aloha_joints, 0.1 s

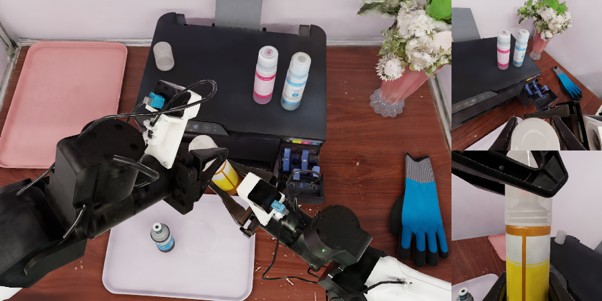R joints 53 69 26 49 -1 -12, 239 1 270, 61 79 10, 77 -61 19, 36. L joints -52 67 76 -34 -5 -17, 242 23 355, 61 -66 -44, -63 -74 24, 36. Camera -4 1 830, 46 -1 -89, -1 -100 0
[-0.910, 1.171, 1.323, -0.599, -0.079, -0.292, 0.38, 0.929, 1.208, 0.458, 0.853, -0.020, -0.201, 0.38]

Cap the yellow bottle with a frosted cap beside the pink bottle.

[-0.787, 1.155, 1.299, -0.581, 0.247, -0.062, 0.21, 0.820, 1.194, 0.500, 0.798, -0.339, -0.106, 0.33]
